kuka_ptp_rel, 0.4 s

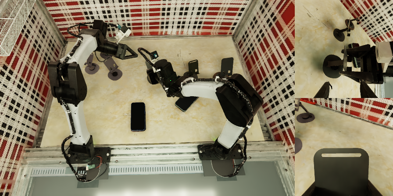R joints 43 102 58 14 19 5, 401 -10 130, 82 32 -47, 40 -91 8, 58. L joints -9 120 107 -57 62 23, 430 87 203, 1 -90 -44, -70 -32 64, 42. Camera -143 24 829, 47 0 -88, -2 -100 -2

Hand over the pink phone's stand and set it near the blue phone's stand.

R: PTP_REL {A1 -1.14, A2 -0.04, A3 0.59, A4 -0.54, A5 -2.12, A6 -1.19}
R: GRIP(17.5)
L: PTP_REL {A1 -1.05, A2 -0.36, A3 -1.53, A4 3.15, A5 -0.43, A6 -2.03}
L: GRIP(41.8)
